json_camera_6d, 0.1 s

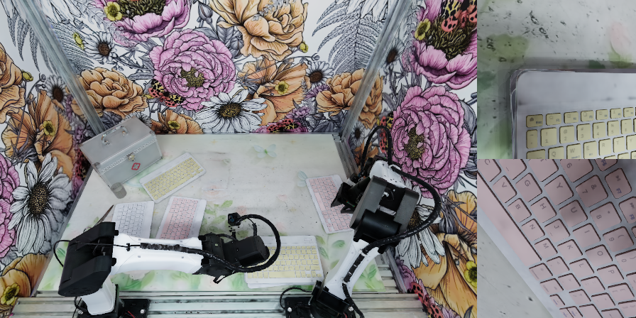R 359 173 916, -34 56 76, 84 54 -2, 39. L 29 282 793, 33 16 93, 93 -23 -29, 41. Camera 877, 0 -65 -76
{"right": {"position": [0.359, 0.173, 0.916], "rotation": [0.422, -0.632, 0.650, 0.841, 0.540, -0.022], "gripper": 0.039}, "left": {"position": [0.029, 0.282, 0.793], "rotation": [-0.166, -0.959, 0.229, 0.928, -0.231, -0.294], "gripper": 0.041}}

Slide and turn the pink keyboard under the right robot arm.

{"right": {"position": [0.361, 0.149, 0.931], "rotation": [0.397, -0.698, 0.597, 0.894, 0.442, -0.078], "gripper": 0.040}, "left": {"position": [0.029, 0.282, 0.792], "rotation": [-0.165, -0.960, 0.228, 0.928, -0.230, -0.293], "gripper": 0.040}}
